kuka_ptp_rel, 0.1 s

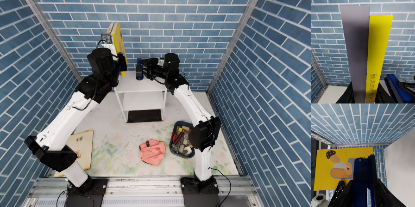R joints 23 118 126 -9 -37 90, 508 11 452, 51 86 -1, -2 0 -100, 43. L joints -32 103 122 -19 -36 0, 473 118 529, 100 6 0, 6 -100 1, 32. Camera -56 -58 802, 64 -1 -77, -1 -100 1

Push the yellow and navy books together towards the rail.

R: GRIP(0.0)
L: PTP_REL {A1 0.10, A2 -0.86, A3 -2.59, A4 1.08, A5 -0.20, A6 -0.33}
L: GRIP(0.0)
